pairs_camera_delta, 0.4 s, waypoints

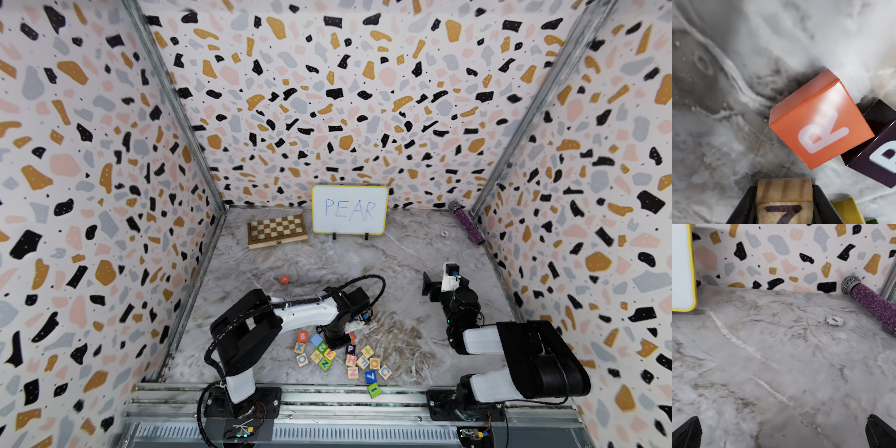R 351 173 897, 3 -56 83, 100 -3 -6, 94. L -6 362 833, -2 67 74, 39 69 -61, 28. Camera 883, 2 -66 -75

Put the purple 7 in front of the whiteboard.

R: position x=+0 y=+0 z=+0 | L: position x=+2 y=-27 z=-29 rotation rx=+0.3 ry=-0.3 rz=-0.4 grip=-9
